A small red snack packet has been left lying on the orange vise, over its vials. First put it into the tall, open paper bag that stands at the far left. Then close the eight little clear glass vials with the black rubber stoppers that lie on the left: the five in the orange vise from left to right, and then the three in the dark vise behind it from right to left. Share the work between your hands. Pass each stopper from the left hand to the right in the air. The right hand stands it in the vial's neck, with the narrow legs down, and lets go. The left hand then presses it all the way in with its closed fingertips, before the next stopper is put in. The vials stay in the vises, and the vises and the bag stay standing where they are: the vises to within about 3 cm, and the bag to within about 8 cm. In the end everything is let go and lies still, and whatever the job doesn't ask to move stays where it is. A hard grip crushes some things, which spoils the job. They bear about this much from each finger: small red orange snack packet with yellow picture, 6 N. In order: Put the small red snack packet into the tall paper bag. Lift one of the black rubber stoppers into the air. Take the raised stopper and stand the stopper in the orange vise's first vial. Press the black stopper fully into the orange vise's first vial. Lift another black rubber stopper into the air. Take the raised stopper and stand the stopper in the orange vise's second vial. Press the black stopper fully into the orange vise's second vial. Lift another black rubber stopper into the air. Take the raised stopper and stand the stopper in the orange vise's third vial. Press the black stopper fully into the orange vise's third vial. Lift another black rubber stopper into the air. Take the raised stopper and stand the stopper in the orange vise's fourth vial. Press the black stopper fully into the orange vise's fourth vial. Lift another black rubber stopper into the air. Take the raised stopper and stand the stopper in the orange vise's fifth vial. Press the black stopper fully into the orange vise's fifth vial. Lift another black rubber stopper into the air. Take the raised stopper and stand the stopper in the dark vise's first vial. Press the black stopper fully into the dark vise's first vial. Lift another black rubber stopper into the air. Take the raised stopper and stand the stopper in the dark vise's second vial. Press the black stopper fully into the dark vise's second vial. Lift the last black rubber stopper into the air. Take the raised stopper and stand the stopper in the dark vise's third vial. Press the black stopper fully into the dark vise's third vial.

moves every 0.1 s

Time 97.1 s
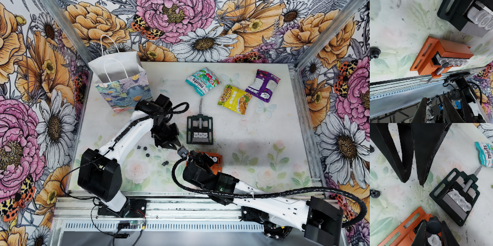C571 R500702289472568567572469562018 L486701293548581467586464537019

R517510491479493494500 L477503485520516512481
R517509490479493494500 L478503482520516512481
R517508490479493494500 L479505484520516512495
R516508490479492494500 L480506488521516511500
R516510489479492494500 L481507491522516511500
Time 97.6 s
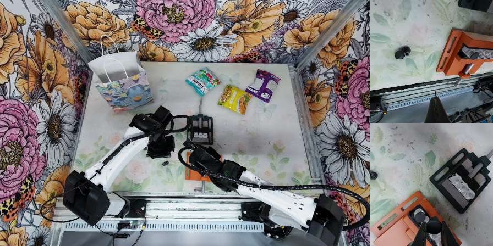C571 R506704290475583549569480570018 L478701283530593478595472512000

R516513488478492493500 L482506492522516511500
R513519486477491492500 L482506493522515511500
R510522485477491492500 L483506494522515511500
R507522484478492493500 L483505495521514511500
R505520484480492494500 L486504498520512509500
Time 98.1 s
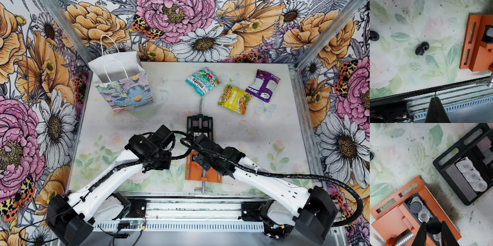C571 R510710290480594528565492576018 L471703275515599495598485486000

R504515485483493495500 L488503501518510508500
R503510486487494496500 L493503506513506505500
R502508487490495497500 L495502507511505504500
R502508489493496498500 L496502506510504504500
R502508490494497498500 L496502504510505504500
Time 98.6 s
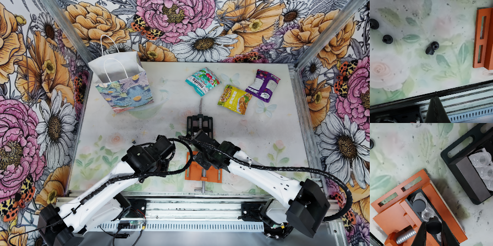C571 R510713288482597518562497578018 L467704272508600506597494476000

R502509492494498498500 L496501502511505504500
R502509492494498498500 L496501503511505503500
R501508492495498498500 L496502504510504503500
R501505493495498498500 L498501507508502502500
R501504493496498499500 L501501509506501501500
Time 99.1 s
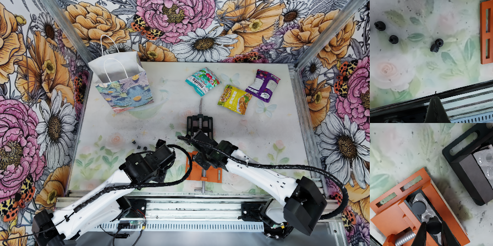C571 R510715288484597516562498578018 L465704270504599513595500470000

R501503493496498499500 L502501509504500500500
R502503492496498499500 L503501508504500500500
R502503492496498499500 L503501508504500500500
R502503492496498499500 L503501508504500500500
R502503493496498499500 L502501507
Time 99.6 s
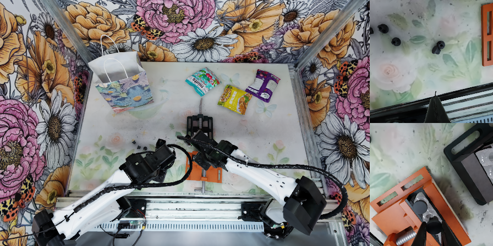C571 R511715287484598514562499579018 L465704271504599515595501470000

R501503495497498499500 L502501505
R501502497 L501501502
hold
hold
hold
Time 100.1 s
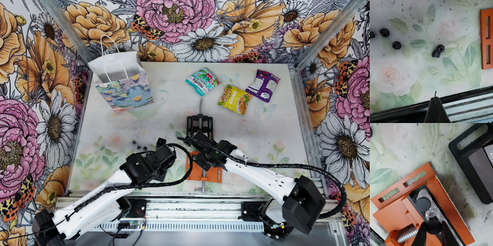C571 R511716286485598511560500580018 L465704272504599517595501470000

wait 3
R499499501
R497499501
R497500501
R499502500
R500502499
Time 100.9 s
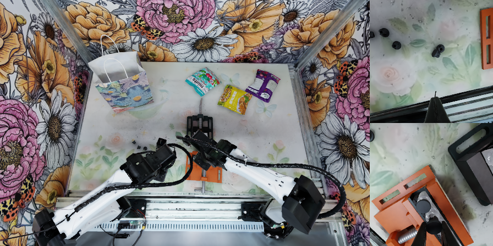C571 R510715287484598512560500580018 L465704272504599517595502470000

R500502499
R500502499
R500502499
R500502499
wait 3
R501502499
R500503498
R500504498500500499500
R501505499
R501506499
R500507498499499499500
R500507498
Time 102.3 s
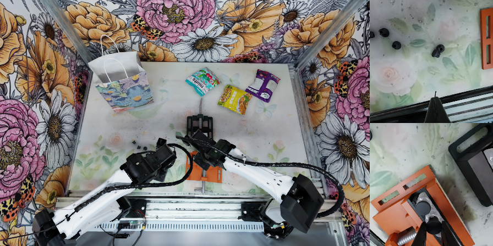C571 R510716287485598511560500580018 L465704272504599517595502470000

R501508498498499498500
R501506498
R500506499
R500503500
hold
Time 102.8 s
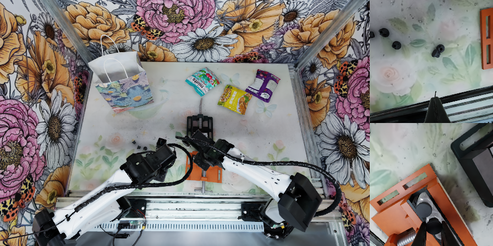C571 R510717286486599509560501580018 L465704272504599517595502470000

hold
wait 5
R500502500501500500515
R500502500501500500515
R500501500501500500509
hold
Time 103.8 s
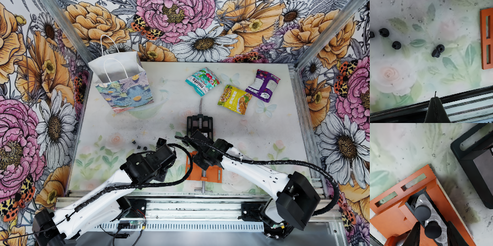C571 R510718287487599509560501580031 L465704272504599517595502470000

R501498498
R501498498
R501489498502500503500
R499480500504500505500
R509469497505500507511
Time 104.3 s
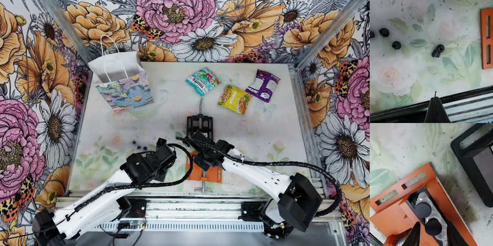C571 R511717286485598511560500580034 L465704272504599517595502470000

R517461495506500509511
R522464493505500508505
R530474490504500506500 L512501504498500500500
R537486489503501505500 L524503507
R544493485502500505500 L535502511497500500500
